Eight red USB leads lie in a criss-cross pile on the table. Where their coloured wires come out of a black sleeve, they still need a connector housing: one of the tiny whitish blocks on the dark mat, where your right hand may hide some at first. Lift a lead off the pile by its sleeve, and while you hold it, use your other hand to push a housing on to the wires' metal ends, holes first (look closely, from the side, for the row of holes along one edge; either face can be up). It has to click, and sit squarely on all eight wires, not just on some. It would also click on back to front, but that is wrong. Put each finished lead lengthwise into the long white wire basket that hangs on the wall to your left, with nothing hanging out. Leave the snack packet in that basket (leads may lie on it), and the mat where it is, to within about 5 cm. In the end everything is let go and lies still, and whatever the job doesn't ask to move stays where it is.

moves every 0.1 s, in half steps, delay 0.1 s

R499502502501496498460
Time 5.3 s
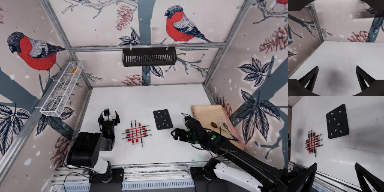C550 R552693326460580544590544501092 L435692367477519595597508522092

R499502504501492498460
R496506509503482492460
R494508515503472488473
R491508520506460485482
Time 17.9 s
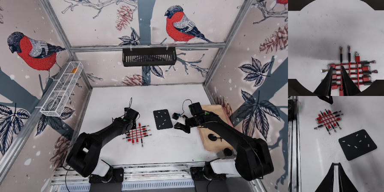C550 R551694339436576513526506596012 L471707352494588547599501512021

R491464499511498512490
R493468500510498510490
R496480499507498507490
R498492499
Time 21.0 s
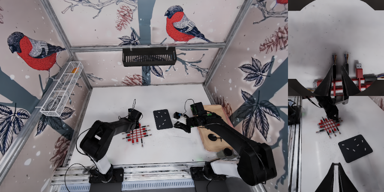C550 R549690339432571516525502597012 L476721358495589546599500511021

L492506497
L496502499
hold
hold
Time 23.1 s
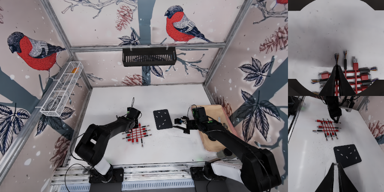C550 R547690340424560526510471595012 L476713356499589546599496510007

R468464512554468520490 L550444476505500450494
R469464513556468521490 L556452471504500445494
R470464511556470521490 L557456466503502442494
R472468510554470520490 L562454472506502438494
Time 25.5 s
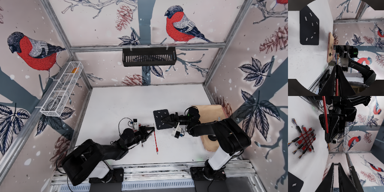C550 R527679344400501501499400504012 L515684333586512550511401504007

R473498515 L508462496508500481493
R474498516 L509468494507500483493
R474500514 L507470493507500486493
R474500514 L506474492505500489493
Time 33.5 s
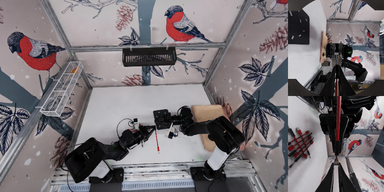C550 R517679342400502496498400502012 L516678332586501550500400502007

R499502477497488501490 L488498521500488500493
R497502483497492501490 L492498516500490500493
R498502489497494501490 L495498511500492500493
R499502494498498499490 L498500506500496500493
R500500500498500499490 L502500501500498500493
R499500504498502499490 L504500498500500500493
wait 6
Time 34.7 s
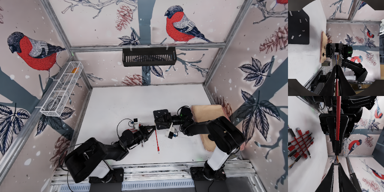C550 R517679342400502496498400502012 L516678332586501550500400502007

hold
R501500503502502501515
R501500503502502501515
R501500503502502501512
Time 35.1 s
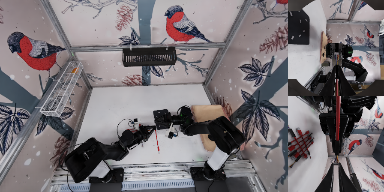C550 R517679342400502496498400503018 L516678333586501551500400502007

hold
hold
hold
hold
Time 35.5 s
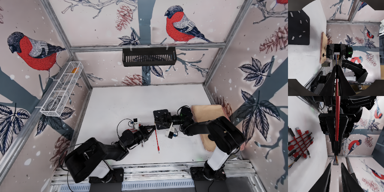C550 R517678342400502496498400502025 L516678333586501552500400502007

hold
R513504502
R526504501
R549504499 L496496502501500506493
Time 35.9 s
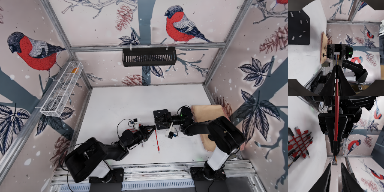C550 R517678342400501497499400501025 L516678333586501552500400502007

R568504496 L489492505502500508493
R564500491 L474482509503500521493
R552498487500492500500 L464472514503502531493
R530502484497494498500 L450470519503502546493
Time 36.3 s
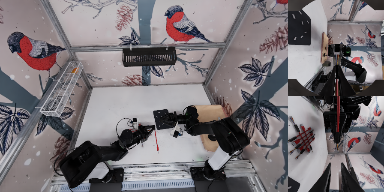C550 R526678345400501500499400502025 L514676333585503552503400501007

R515506486493496495500 L443486517498504557493
R506516487485506490500 L439510512490504568493
R502524494477514484500 L435524507485506572493
R503534499469524479500 L434526501484506574493
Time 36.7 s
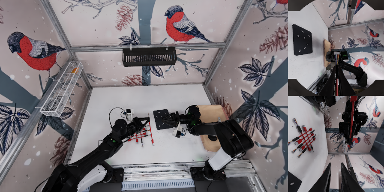C550 R529677344400503500497400503025 L505663339582515556522403494007

R501542506464530475500 L429520498485508572493
R502552508459534472500 L427512494486508570493
R502558511455538470500 L425506493489508570493
R504560512455538467500 L425506493487508569493
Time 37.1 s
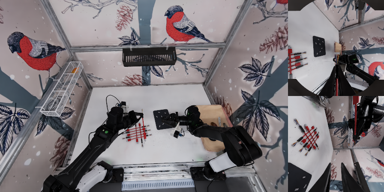C550 R528679345402513513489402516025 L496658344572540557551414496007

R505558511455540467500 L422508493487506569493
R508556513454540468500 L417504494490504568493
R509550516455542470500 L414498495491502566493
R508542520457542471500 L411494495491502566493
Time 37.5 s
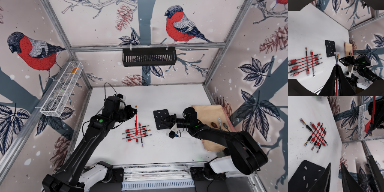C550 R528686345408531525479409536025 L487654347558559555573432496007

R506538519457542471500 L410490497493500568493
R508536517459542472500 L410490497493500568493
R511538515460542470500 L409488496491500566493
R514538512460542470500 L407484497491500566493
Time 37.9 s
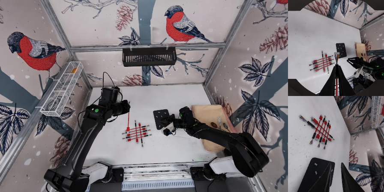C550 R527691347419548533476420555025 L477648351540572557589455495007

R514538512460542470500 L405482498491500566493
R514540512457542471500 L406480496493500568493
R515548510455542470500 L404480495491498566493
R515552506456542468500 L404476495491498566493
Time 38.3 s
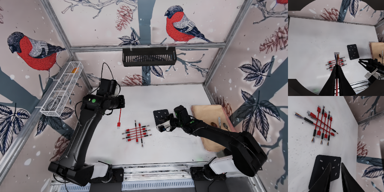C550 R527694350432563538478433571025 L466642355518580558598482494007

R515552503456542468500 L403474497491496566493
R516550501456542468500 L401474496492496569493
R518548502456544468500 L401472496492496569493
R519546501458542469500 L400468497492496569493
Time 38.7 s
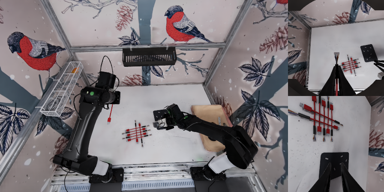C550 R526699352449578536484450585025 L456636358494580559599511495007

R519546496458542469500 L401464500493496568493
R519546494458542469500 L403462500491496566493
R520544492456542468500 L403462500491496566493
R520544489458540466500 L405460501493496568493
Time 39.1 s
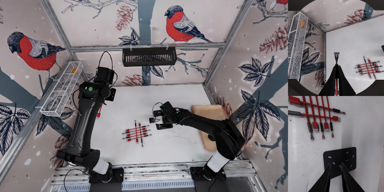C550 R526703354466589530495467594025 L444630362471574560592539496007

R521542487458540466500 L404458502493494568493
R523544484458540466500 L408450507497496565493
R524542482459536467500 L414452512497494561493
R525534478465528474500 L433462510498496549493
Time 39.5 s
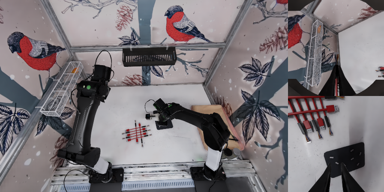C550 R526708356482597519510482598025 L433624364451563560577564496007

R524534475470524477500 L442470507497496544493
R521532476475520480500 L450474502496496538493
R519534479476518481500 L451470498499496533493
R515530481481512485500 L461468490502494526493
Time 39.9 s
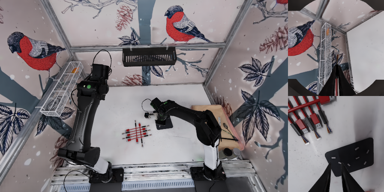C550 R526711356491599510520492598025 L426621368440553560563577495007

R514528483485508487500 L467472485501494520493
R513526485488506489500 L472474484502494516493
R511526488490504490500 L474480482501494513493
R511530488488504492500 L475482480502494511493
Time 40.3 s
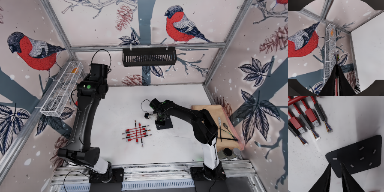C550 R527714356495600506523495597025 L424619369436548560557582495007

R510526490490504493500 L477486480500494510493
R508524488492502494500 L480486479500496507493
R508524491493502493500 L481486478501494506493
R508524491493502493500 L482490476501494506493
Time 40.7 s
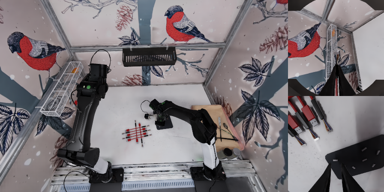C550 R527716355496600505524496597025 L423618369435546560554584495007

R511524488493502493500 L484490477501494503493
R511520488492502494500 L484490477501494503493
R509518487492502494500 L487490479
R512518486492500494500 L491494484
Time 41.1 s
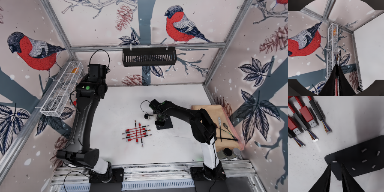C550 R527717356495600506525496597025 L421617368433545560554584497007

R512518486493500493500 L495500489
R512516486493500493500 L498506496
R511514488493500493500 L500508500
R510510490493500495500 L502508501
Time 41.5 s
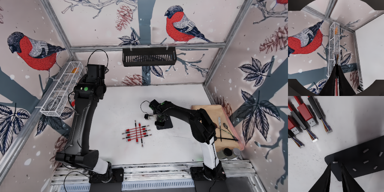C550 R527718355497600504525497597025 L420616366432544559553585498007

R506504492 L501506503
R502498497 L501504503
L501504503
L501504503
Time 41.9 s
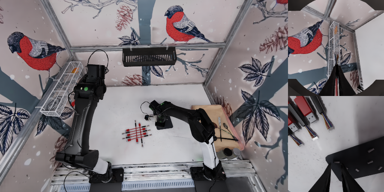C550 R528719354499600502525498597025 L420616366432544559553585497007

L501504503
L501504503
hold
hold
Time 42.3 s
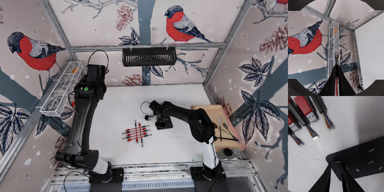C550 R528719354499600502525499597025 L420617366432544559553585497007

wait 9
L497498508
L493496514504500501493
L482494534508498503493
L475492551512496503493
L467492570517494504493
L462488581518494505493
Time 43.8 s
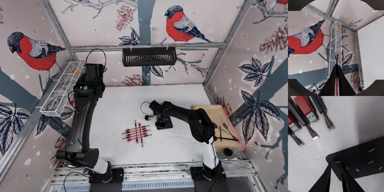C550 R528719354499600502525499597025 L417616370430542558552586501007

L460480587523494506493
L458470587525494505493
L459460586530496506493
L458454583533496505493
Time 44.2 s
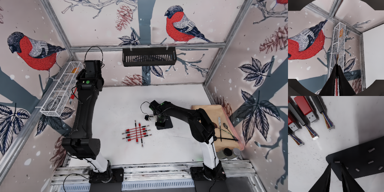C550 R528719354499600502525499597025 L409618383426537556549587508007

L458454583532494507493
L458454583532494507493
L457458584532494507493
L455464581529494507493
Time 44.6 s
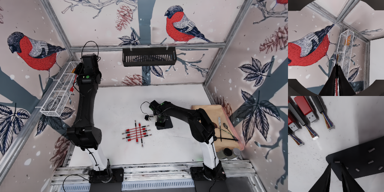C550 R528719354499600502525499597025 L402615395422527557546586521007

L454464575527494506493
L454466568526494508493
L449470550523496506493
L445476535518498505493
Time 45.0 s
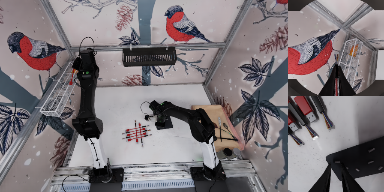C550 R528719354499600502525499597025 L393613407419519556542585533007

L438480516515500503493
L435482507511502502493
L437486503509504501493
L439490507509506501493
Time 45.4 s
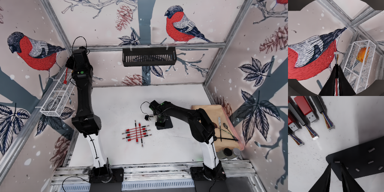C550 R528719354499600502525499597025 L382612408417515553540583539007

L449506511505510496493
L456516511503512492493
L475532512498516484493
L489550509494518477493
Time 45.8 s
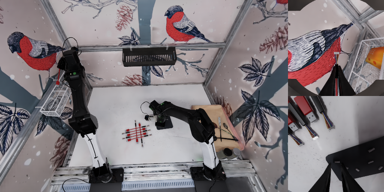C550 R528719354499600502525499597025 L371612407417515554541582540007

L502564504490520469493
L509572497487522462493
L514572480486522457493
L516568465485520454493
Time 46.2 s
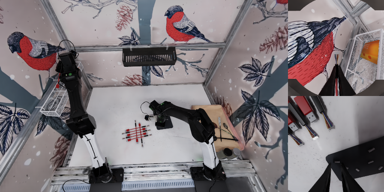C550 R528719354499600502525499597025 L369621407424529558554578532007

L520552453487518455493
L526526445492516458493
L529504447498514464493
L530488460501512474493
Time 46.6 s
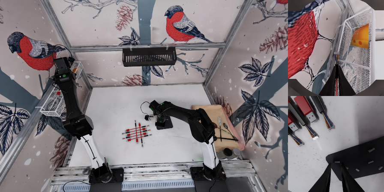C550 R528719354499600502525499597025 L368633401436549559571567521007

L530488467502510479493
L527486470502510482493
L523484470503508485493
L519482469503506485493
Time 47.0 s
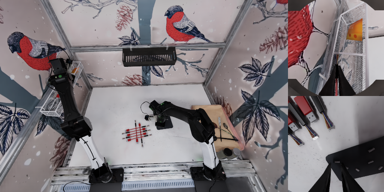C550 R528719354499600502525499597025 L369635397443557560578560517007

L519482469502506487493
L520482477502504489493
L520476477504504491493
L519472476506504492493
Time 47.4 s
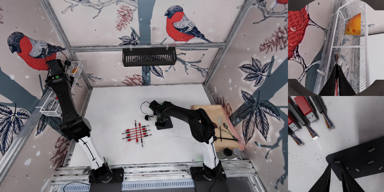C550 R528719354499600502525499597025 L370637394447562559581556514007

L516468480507504493493
L515466481508504496493
L517464485508502498493
L518462488508502498493
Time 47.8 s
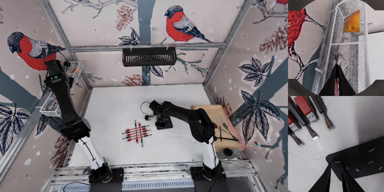C550 R528719354499600502525499597025 L370638393449564558583554513007

L518464488508502498493
L517468490508502498493
L513470492507502500493
L511474495507502500493
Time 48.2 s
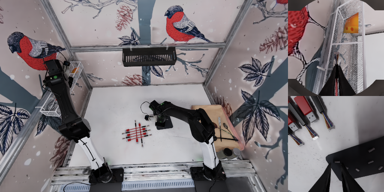C550 R528719354499600502525499597025 L371635392450563560584553514007

L506490499
L501502503
L499508504
L498508503
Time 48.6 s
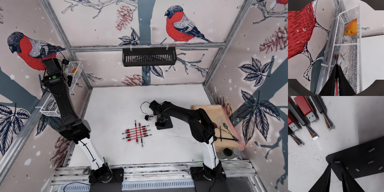C550 R528719354499600502525499597025 L372632391450561562584553515007

L498508503
L498506503
L498504503
hold
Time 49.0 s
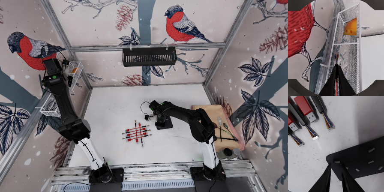C550 R528719354499600502525499597025 L372633391451562561584552515007

hold
R504502505504502498500 L499500502499500502514
R509502511507502493500 L499500502499500502513
R509502511507502493500 L499500502499500502511
R510502507505502493500
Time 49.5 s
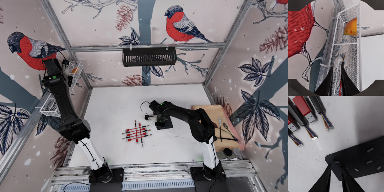C550 R529719355499600503525497597025 L372633391451562561584552515018

R506508502
R506512499498502496500
R505518496496502495500 L497504501
R506522495495502494500 L497508501
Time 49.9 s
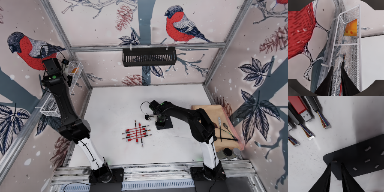C550 R529719355501600505525495597025 L372632391450561562584553515019

R507528493495502494500 L499510502
R510534492493502493500 L499510502
R511534491493502493500 L499510502
R511534491493502493500 L499510502
R510534490493502493500 L499510502
R510534490493502493500 L499510502
R510534490491502492500 L499510502
R511532491493502493500 L499508502
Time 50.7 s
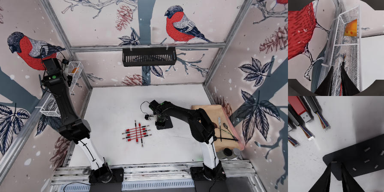C550 R529719356501600505525495597025 L372632391450561562583553515019

R508524491495502494500 L499508502
R506510495 L499508502
R506506495
R506506495
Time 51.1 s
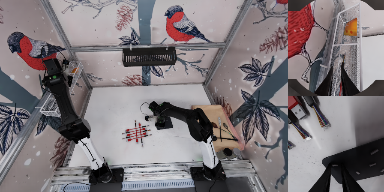C550 R529722355502600503525497597025 L372633392451561562584553515019

R505506496
R505506496
R505506496
R505506496
R505506496
R505506496
R505506496
R505506496
R504504498498500499483 L501494496
R500502500500500500483 L503490495501500503500
R499502502500500500491 L511478491500500510500
